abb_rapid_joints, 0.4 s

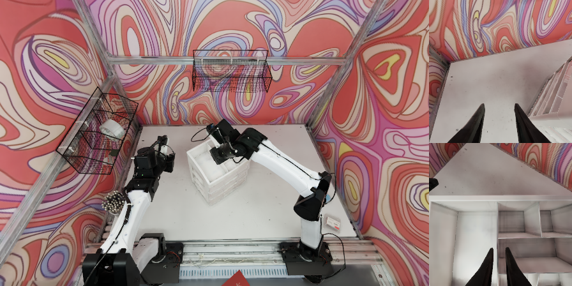R joints 52 113 123 -67 10 13, 323 58 263, 46 31 -83, 57 -82 1, 20. L joints -1 60 43 -11 10 9, 351 275 224, 87 -18 -45, -22 -97 -4, 42. Camera -123 75 879, 63 -1 -77, -1 -100 0
T_ROB_R: MoveAbsJ [51.9,113.4,123.2,-67.3,10.4,13.4], vmax, fine, tool0;
T_ROB_R: g_MoveTo 19.5;
T_ROB_L: MoveAbsJ [-0.7,59.5,42.5,-10.8,10.3,8.9], vmax, fine, tool0;
T_ROB_L: g_MoveTo 41.9;

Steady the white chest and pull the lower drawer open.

T_ROB_R: MoveAbsJ [55.4,96.3,104.8,-63.2,13.5,16.1], vmax, fine, tool0;
T_ROB_R: g_MoveTo 28.5;
T_ROB_L: MoveAbsJ [-1.7,62.2,58.6,-31.2,20.6,18.2], vmax, fine, tool0;
T_ROB_L: g_MoveTo 30.6;
